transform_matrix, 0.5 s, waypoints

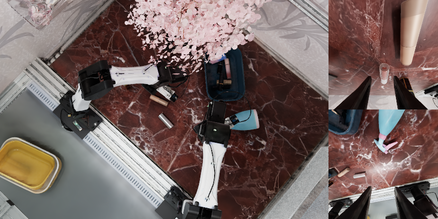R 253 -162 187, 4 -1 -100, -30 -96 0, 50. L 294 153 42, 0 25 -97, -100 -4 -1, 47. Camera 83 -92 1336, 12 10 -99, 67 -74 1
right matrix: 0.954 -0.296 0.039 0.253 -0.296 -0.955 -0.014 -0.162 0.041 0.002 -0.999 0.187; gripper: 0.050
left matrix: 0.043 -0.999 -0.004 0.294 -0.966 -0.042 0.254 0.153 -0.254 -0.007 -0.967 0.042; gripper: 0.047

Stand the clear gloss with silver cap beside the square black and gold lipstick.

right matrix: 0.954 -0.296 0.040 0.253 -0.296 -0.955 -0.016 -0.162 0.043 0.004 -0.999 0.187
left matrix: 0.049 -0.999 -0.020 0.289 -0.963 -0.053 0.264 0.165 -0.265 0.006 -0.964 0.016; gripper: 0.046
